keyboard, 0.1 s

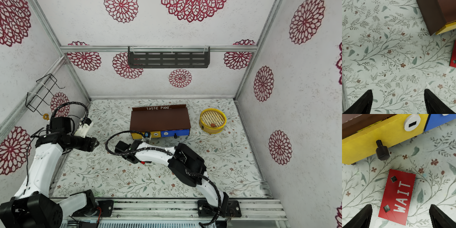R -155 820 410, 7 83 55, 95 11 -29, 78. L -419 712 409, 13 87 48, 97 0 -26, 72. Camera 894, -1 77 64, 100 1 0

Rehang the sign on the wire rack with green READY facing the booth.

R> a4 f2 s1 e1
